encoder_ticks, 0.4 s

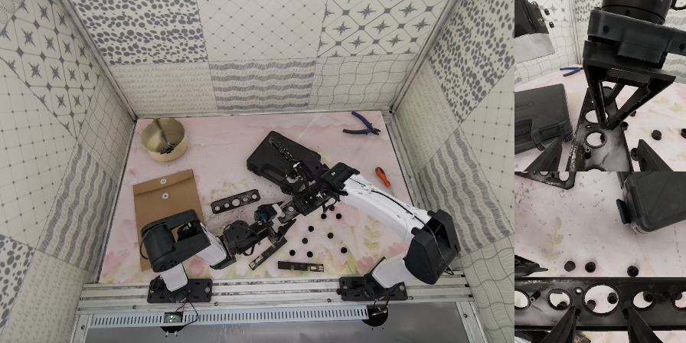R joints 41 85 69 -59 -3 6, 233 -93 134, 14 22 -97, 57 -81 -10, 46. L joints -62 99 18 78 -6 4, 204 -34 132, 56 -82 -5, -83 -56 -5, 67. Camera -139 38 977, 51 2 -86, -1 -100 -2
2511,3018,2836,1381,2009,2117,46,1344,3171,2249,2938,1978,2093,67

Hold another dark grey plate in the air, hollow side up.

2511,3018,2836,1381,2009,2117,42,1345,3174,2247,2936,1978,2094,66
